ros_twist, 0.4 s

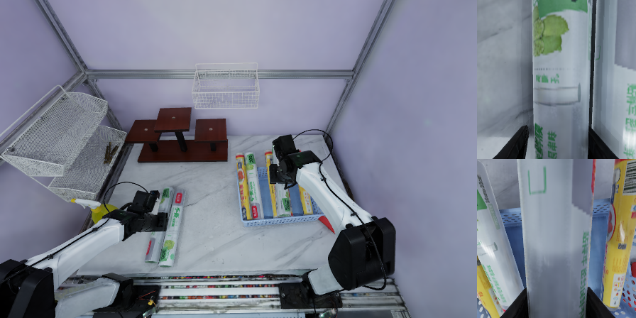R 367 -233 167, 43 -5 -90, -4 -100 4, 47. L 248 251 29, 35 -1 -94, 0 -100 1, 57. Camera -50 -61 793, 63 -1 -78, -2 -100 0

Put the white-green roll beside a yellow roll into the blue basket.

right_twist: {linear: {x: 0.042, y: -0.175, z: -0.070}, angular: {x: 0.01, y: -0.11, z: 0.04}}
right_gripper: {position: 0.004}
left_twist: {linear: {x: -0.002, y: 0.001, z: 0.000}, angular: {x: 0.00, y: 0.00, z: 0.00}}
left_gripper: {position: 0.057}
